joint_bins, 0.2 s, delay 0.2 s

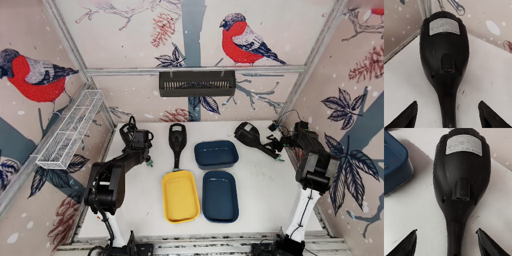R joints -22 132 109 -49 -48 -67, 513 -387 99, 47 60 -65, 78 -62 -1, 72. L joints -4 107 66 0 -26 -26, 498 345 115, 69 40 -60, 54 -84 6, 73. Camera -93 43 896, 67 0 -74, -1 -100 0

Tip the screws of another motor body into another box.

128 127 128 127 128 128 204 128 133 137 121 126 125 204
